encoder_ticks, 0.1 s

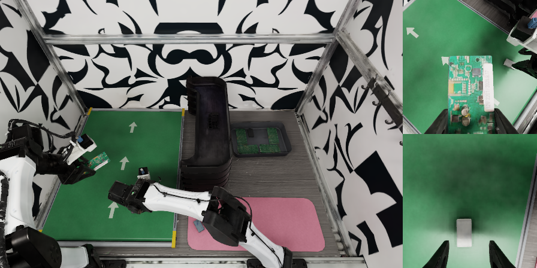R joints 71 132 114 -60 21 59, 225 143 76, 40 6 -91, 16 -99 1, 46. L joints 25 79 79 -77 32 72, 273 324 239, 37 -44 -82, -77 -63 -1, 47. Camera -104 -43 911, 61 -1 -79, -1 -100 1
2855,3555,3341,1368,2291,2714,46,2335,2942,2948,1167,2415,2863,47

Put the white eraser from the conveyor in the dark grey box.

2860,3571,3317,1417,2292,2719,46,2335,2942,2948,1167,2415,2863,39
